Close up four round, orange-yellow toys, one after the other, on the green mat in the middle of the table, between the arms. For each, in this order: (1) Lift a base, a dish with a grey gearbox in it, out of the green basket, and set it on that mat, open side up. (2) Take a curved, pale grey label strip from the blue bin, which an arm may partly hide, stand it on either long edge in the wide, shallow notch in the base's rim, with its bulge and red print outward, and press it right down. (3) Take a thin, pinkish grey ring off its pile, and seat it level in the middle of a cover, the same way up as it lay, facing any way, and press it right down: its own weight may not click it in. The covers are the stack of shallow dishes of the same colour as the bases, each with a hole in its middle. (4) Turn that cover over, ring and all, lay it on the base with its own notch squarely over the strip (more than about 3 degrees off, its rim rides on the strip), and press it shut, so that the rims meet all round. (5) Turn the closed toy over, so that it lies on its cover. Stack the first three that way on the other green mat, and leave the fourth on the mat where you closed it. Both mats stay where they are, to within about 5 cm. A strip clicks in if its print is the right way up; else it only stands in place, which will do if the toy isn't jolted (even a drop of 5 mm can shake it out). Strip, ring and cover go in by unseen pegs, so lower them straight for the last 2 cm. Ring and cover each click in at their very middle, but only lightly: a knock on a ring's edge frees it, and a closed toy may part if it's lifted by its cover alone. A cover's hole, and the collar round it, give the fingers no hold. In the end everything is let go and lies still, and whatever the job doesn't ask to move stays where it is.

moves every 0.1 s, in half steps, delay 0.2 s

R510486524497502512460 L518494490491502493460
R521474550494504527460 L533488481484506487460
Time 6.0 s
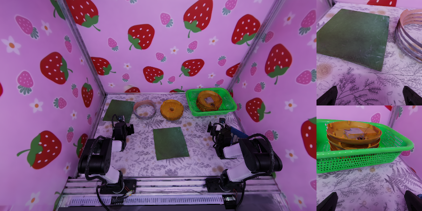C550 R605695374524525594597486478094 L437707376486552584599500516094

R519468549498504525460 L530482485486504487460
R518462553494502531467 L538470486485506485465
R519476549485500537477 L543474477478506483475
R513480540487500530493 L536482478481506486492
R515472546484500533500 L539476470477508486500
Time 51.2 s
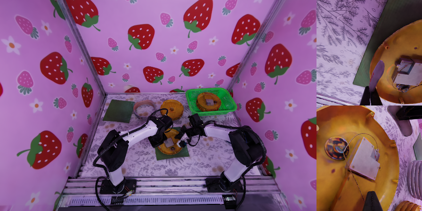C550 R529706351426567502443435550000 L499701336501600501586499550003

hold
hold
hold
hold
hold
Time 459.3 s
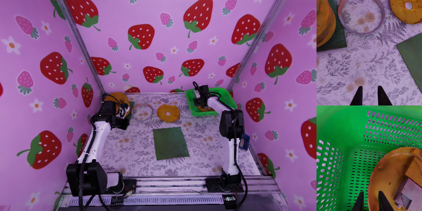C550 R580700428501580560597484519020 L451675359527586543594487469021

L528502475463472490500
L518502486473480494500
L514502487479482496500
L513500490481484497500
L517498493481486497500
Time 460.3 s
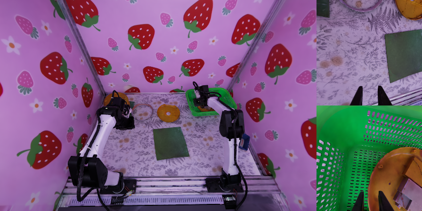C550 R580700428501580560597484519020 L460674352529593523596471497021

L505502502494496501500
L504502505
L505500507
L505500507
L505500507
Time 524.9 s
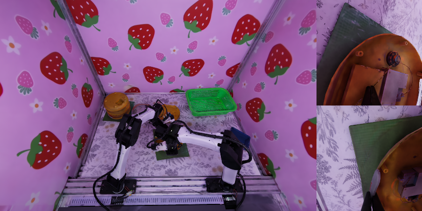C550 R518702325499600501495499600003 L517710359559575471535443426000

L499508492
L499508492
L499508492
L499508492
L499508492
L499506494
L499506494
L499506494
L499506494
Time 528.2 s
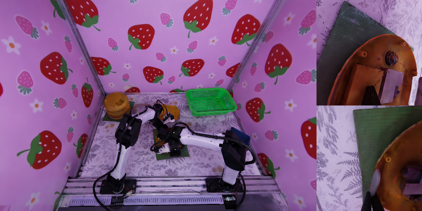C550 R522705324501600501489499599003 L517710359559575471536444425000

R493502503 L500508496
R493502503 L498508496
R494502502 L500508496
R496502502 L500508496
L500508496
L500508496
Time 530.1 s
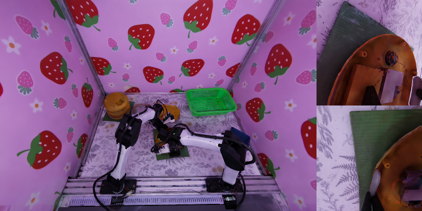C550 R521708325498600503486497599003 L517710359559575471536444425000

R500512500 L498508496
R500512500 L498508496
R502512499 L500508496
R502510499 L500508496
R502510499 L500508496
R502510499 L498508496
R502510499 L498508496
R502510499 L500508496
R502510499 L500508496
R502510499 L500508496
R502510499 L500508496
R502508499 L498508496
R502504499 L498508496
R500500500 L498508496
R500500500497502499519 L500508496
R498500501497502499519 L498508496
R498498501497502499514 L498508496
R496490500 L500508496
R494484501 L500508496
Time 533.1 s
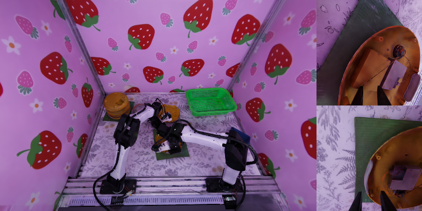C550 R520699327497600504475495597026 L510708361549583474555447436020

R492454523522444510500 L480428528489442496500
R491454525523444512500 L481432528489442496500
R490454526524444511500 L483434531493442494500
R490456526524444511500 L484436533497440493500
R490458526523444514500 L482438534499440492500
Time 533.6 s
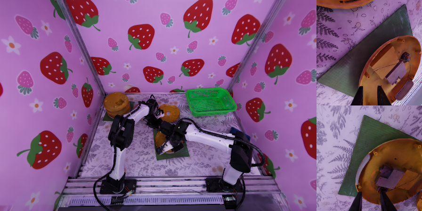C550 R520694329491599509447488584026 L502704365546587484578451462020

R488458527523444514500 L483440536499440492500
R487456525522444515500 L485440541503440492500
R487458521517442514500 L484444539503440492500
R485456522515442515500 L482448538505440491500
R483450522516442517500 L481448541505440491500
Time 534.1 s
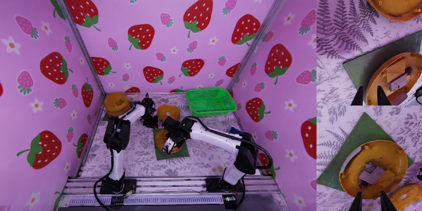C550 R519689334481597514426476563026 L495703369541591495591458493020

R480452515513454516500 L480450544507440491500
R481458506511468515500 L480452545509440492500
R485468500509480511500 L479454542509440492500
R489472500507488510500 L478454544511440491500
R489472500507492510500 L476454545513440490500
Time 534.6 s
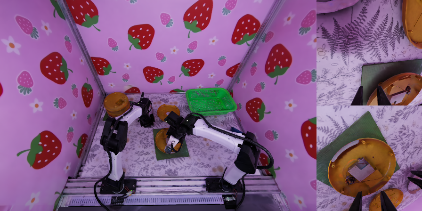C550 R519686338474596512414471542026 L488705372533594506591466525020

R491472499507494510500 L474456546513438490500
R492476501506496508500 L474458546513438490500
R494484502504498505500 L475458548513438490500
R496496502 L475460548514440487500
L475462548514440487500
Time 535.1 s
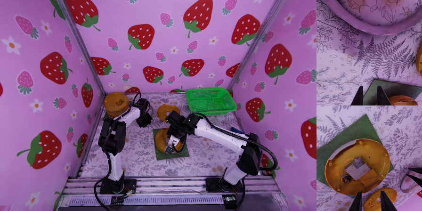C550 R518682337470594513413467538026 L480707377522596517579473555020

L474464546513440486500
L475466548513438486500
L476472545513438484500
L475478543511438484500
L487478536511456484500
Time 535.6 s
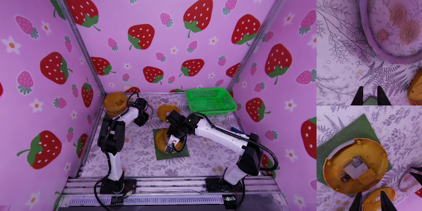C550 R517682338469594514414466537026 L472707382511596525556473578020

L490484533508458483500
L493488534508462483500
L492490532508462483500
L497486529508472483500
L500482530508474483500
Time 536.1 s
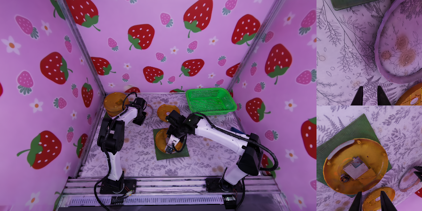C550 R517682338469594514414466537026 L468708385504596529536471589020

L502482530508476483500
L500482530508474483500
L499480533511474484500
L500476535513474484500
L503474533513482484500
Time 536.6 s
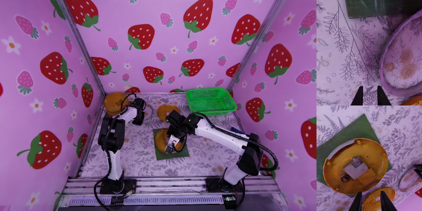C550 R517682338469594514414466537026 L464711386499596529520472594020

L509474531511488484500
L512474528511492484500
L514474527509494485500
L514472527511496484500
L516472526509496485500
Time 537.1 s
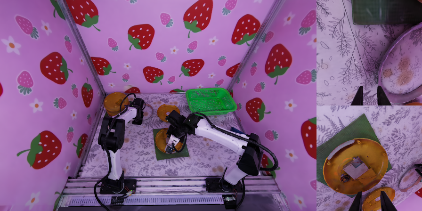C550 R517682338469594514414466537026 L462711387497595530512471595020

L514474522509498485500
L513480516506500489500
L511490506503502492500
L507492501
L504494500
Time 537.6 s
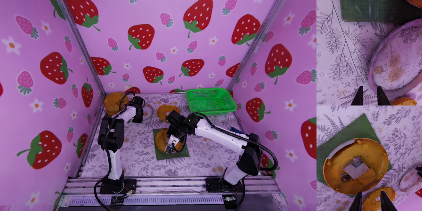C550 R517682338469594514414466537026 L464708391501594533509467594020

L501494502
L501494502
L498494501
L498494501
L498494501
L498494501
L498494501
L498494501
L498494501
L498494501
L499508507503498501500
L498520512
L499526513503496501500
L498536510
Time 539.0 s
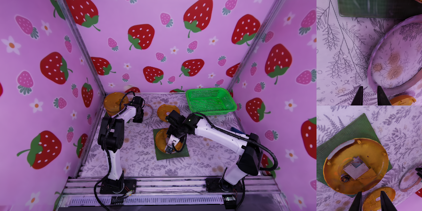C550 R517682338469594514414466537026 L464708391503594534508466594020

L496544506
L496550502494496502500
L495556498493496503500
L494562496491496504500
L493562494489496505500
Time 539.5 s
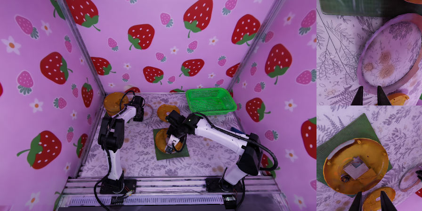C550 R517682338469594514414466537026 L465707395504592539508461592020

L493560490489496505500
L493556490488498503500
L493550490490498502500
L495550489490498502500
L494550487488498503500
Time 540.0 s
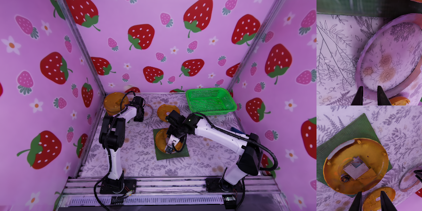C550 R517682338469594514414466537026 L465710396503592539507460592020

L496550485488498503500
L496550485488498503500
L496550485488498503500
L496544485488498503500
L496530486493498503500
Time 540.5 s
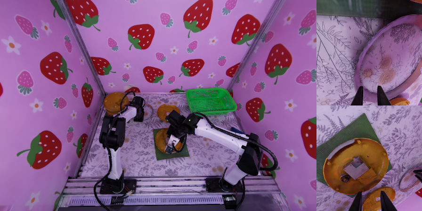C550 R517682338469594514414466537026 L465711396503592539507461592020

L497526488493498503500
L497524488493500503500
L496524486493500503500
L496524486493500503500
L496524486493500503500
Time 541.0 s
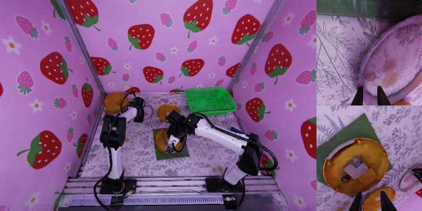C550 R517682338469594514414466537026 L465713396503592539506461592020

L496524486493500503500
L498524486493500503500
L498524486493500503500
L498524486493500503500
L497524484490500502500
L497524484490500502486
L497524484490502502486
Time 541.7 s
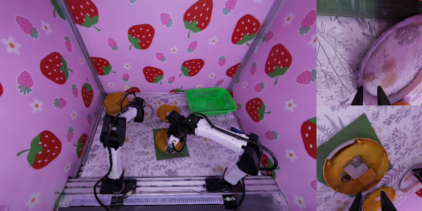C550 R517682338469594514414466537026 L465713396503592539506461592020

L497522484492502501494
L498518486493502503500
L498518486492500501500
L498518486492500501500
L498518486492500501500
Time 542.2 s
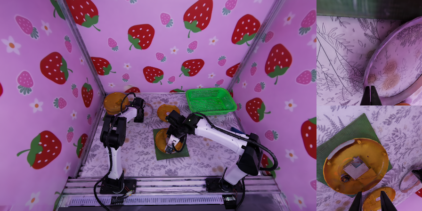C550 R517682338469594514414466537026 L465714396503592539506461592002

L498516486493502503500
L498518486493502503500
L498518486492502501500
L498518486492500501500
L498518486492500501500
L498518486492500501500
L498518486493502503500
L498518486492502501500
L498518486492502501500
L498518486492500501500
L498516486492500501500
L498518486492500501500
L498490486492502501500
L498464486493502503500
L500444480493506503500
L503424477494512502500
L511412469500526500500
L518404462506538498500
L524398448508550494500
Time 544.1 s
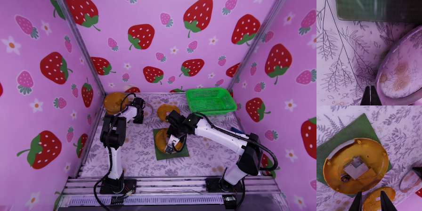C550 R517682338469594514414466537026 L463714391500596529508471595002

L527402436508556494500
L531412430508560494500
L532420427508560494500
L534424427510562493500
L536426426511562491500
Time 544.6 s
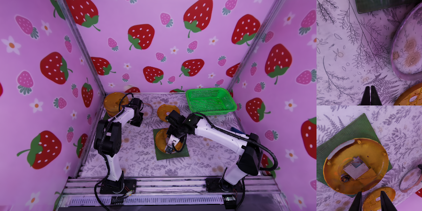C550 R517682338469594514414466537026 L464706381507596526529474592002

L538428427513564490500
L537432430513564490500
L536434432513564490500
L537438434513564490500
L537440434513564490500
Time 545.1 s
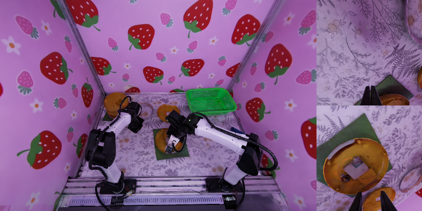C550 R517682338469594514414466537026 L467700364517597519559474576002

L535442435513562490500
L530448454514548492500
L527450458513544490500
L526452460513542490500
L526452460513540490500
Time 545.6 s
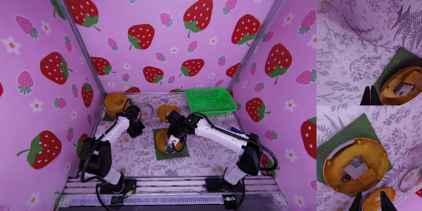C550 R517682338469594514414466537026 L471697353524596513579473555002

L523452473515532489500
L523454477515530489500
L521456478513526490500
L521456478513526490500
L521454478513524490500
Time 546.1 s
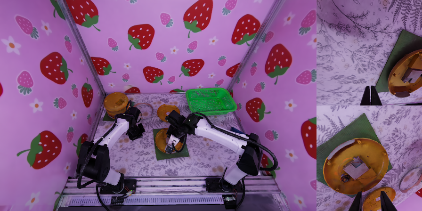C550 R517682338469594514414466537026 L472696347527596509586472542002

L521456478513524490500
L521456478513524490500
L521458482513522490500
L519458488513516490500
L517460493513512490500
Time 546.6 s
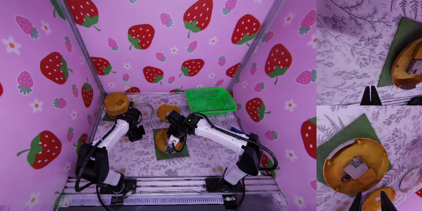C550 R517682338469594514414466537026 L473695343528596506591472532002

L515460496513510490500
L516460497513508490500
L516460497513508490500
L514466498513506490500
L510476502508504492500
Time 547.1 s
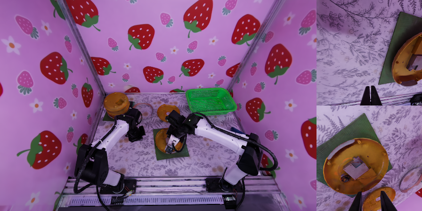C550 R517682338469594514414466537026 L474694342529596506592471528002

L506488504505502496500
L502496506
L501498506
L501498506
L501498506
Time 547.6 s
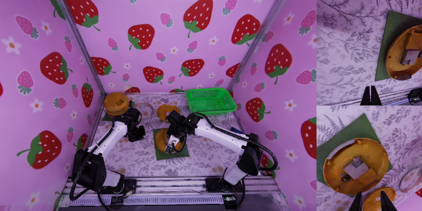C550 R517682338469594514414466537026 L475690341533594509591466524002

L501498506
L501498506
L500498504
L500500504
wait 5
L495508524496486502515
L489514546495472504515
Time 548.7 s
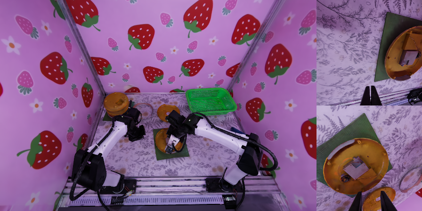C550 R517682338469594514414466537026 L476690342533594510591466524002

L486522565495460504509
L481526571496450506500
L477524573498446505500
L476524576500444504500
L474524576501442502500
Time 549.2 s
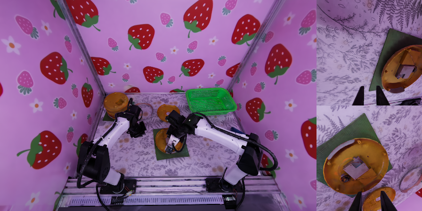C550 R517682338469594514414466537026 L475693351530595512586468539017

L473526575501440502500
L475526574501440502500
L475526574502440504500
L472526577502440504500
L470528576502438504500
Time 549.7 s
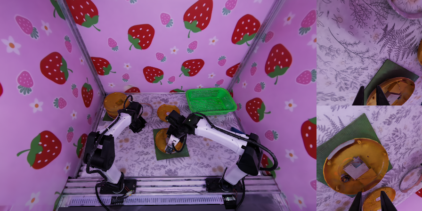C550 R517682338469594514414466537026 L472697364524595520570469564017

L468530577502438504500
L467532575502438504500
L469532574503438501500
L468532568503442501500
L472526551503452501500
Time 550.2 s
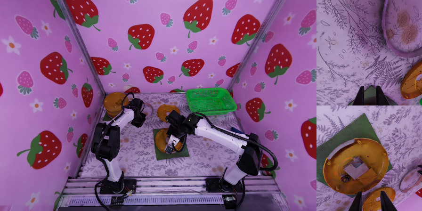C550 R517682338469594514414466537026 L470702379515595527545469584017

L473522542503458501500
L476520534501464502500
L475520533500466500500
L477520527500470500500
L476520521498474501500
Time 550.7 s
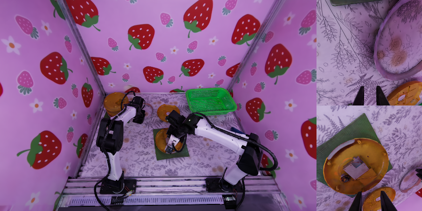C550 R517682338469594514414466537026 L468706388508594532524467591017

L480518515499480503500
L482518514499484503500
L479520511500484504500
L480520513500484504500
L478520514500484504500
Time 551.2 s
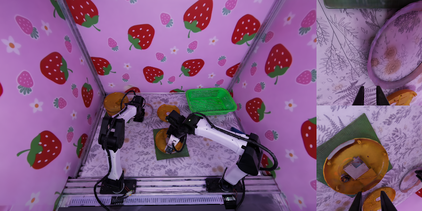C550 R517682338469594514414466537026 L467707392506594534513465593017

L481518511497488503500
L481514506497490503500
L483514501497492503500
L484514498497492503500
L483514496496494506500
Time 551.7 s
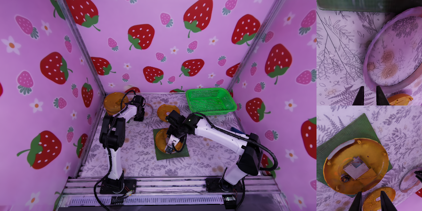C550 R517682338469594514414466537026 L466708394505593535509464593017

L483514496496494506500
L485514496495494504500
L489512496
L494506496
L498502496
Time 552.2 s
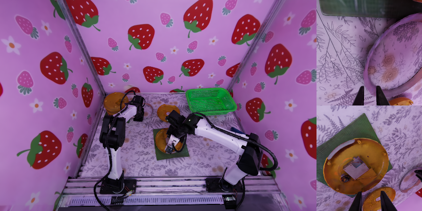C550 R517682338469594514414466537026 L465709395503594535508465593017

hold
hold
hold
hold
hold
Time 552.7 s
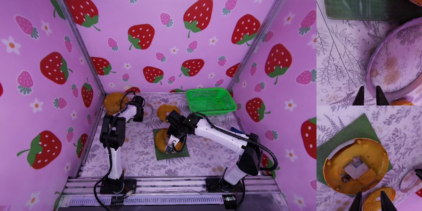C550 R517682338469594514414466537026 L464710394502594534507466594017

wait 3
L500508500
L499514503
L500520504
L499524507
L498520505
L499518507
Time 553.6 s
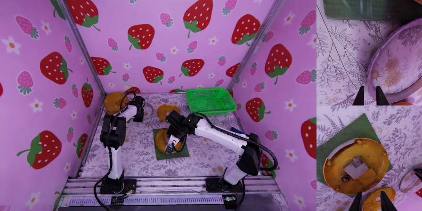C550 R517682338469594514414466537026 L464712394502594533507467594017

L501518506
L500520504
L499518503
L498512501
L500510500
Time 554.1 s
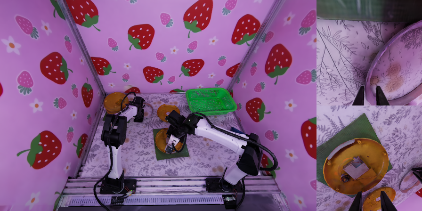C550 R517682338469594514414466537026 L464714396502594533507467594017

L499510498
L499512498
L498512496
L498512496
L498510496
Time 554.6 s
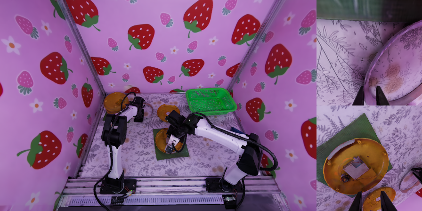C550 R517682338469594514414466537026 L464715396502594534507466594017

L498510496
L498510494
L499508494
L501504497
hold
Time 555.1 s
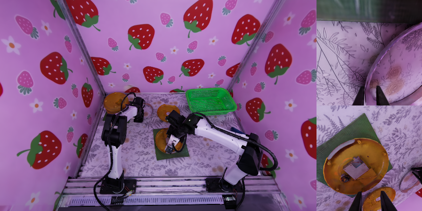C550 R517682338469594514414466537026 L464716396502594534506466594017

hold
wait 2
L502500499500502500489
L502500499500502500489
L502500499500502500495
hold
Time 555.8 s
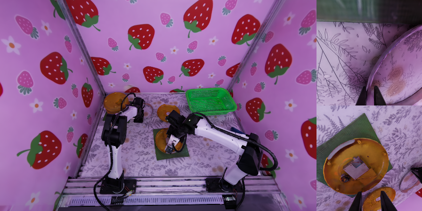C550 R517682338469594514414466537026 L464716396502594534507466594008

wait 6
L501474497
L501448497
L502428490500506500500
L504410485502510499500
L509406466504524500500
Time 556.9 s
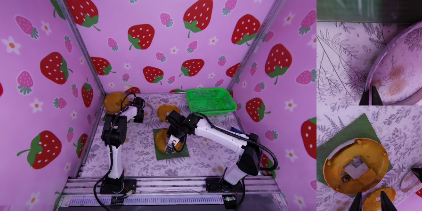C550 R517682338469594514414466537026 L464715395502595532508468594004

L514404452506534499500
L518414436506544499500
L521434421503550501500
L521446417501554502500
L525450417503556501500
